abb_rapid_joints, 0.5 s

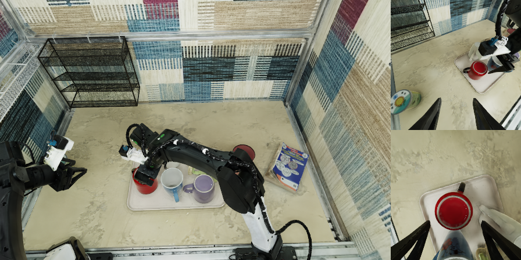R joints 53 116 101 -50 -6 -19, 281 96 117, 15 39 -91, 95 -31 2, 92. L joints 26 55 60 -66 42 50, 236 294 231, 61 -44 -66, -58 -82 2, 56. Camera -152 -79 870, 63 -1 -77, -3 -100 -2
T_ROB_R: MoveAbsJ [53.3,116.4,100.8,-49.8,-6.1,-18.7], vmax, fine, tool0;
T_ROB_R: g_MoveTo 92.4;
T_ROB_L: MoveAbsJ [25.9,55.1,59.8,-65.7,41.7,49.6], vmax, fine, tool0;
T_ROB_L: g_MoveTo 55.5;

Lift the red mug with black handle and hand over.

T_ROB_R: MoveAbsJ [54.5,124.3,97.5,-39.5,-5.4,-17.6], vmax, fine, tool0;
T_ROB_R: g_MoveTo 93.3;
T_ROB_L: MoveAbsJ [25.9,55.1,59.9,-65.7,41.7,49.6], vmax, fine, tool0;
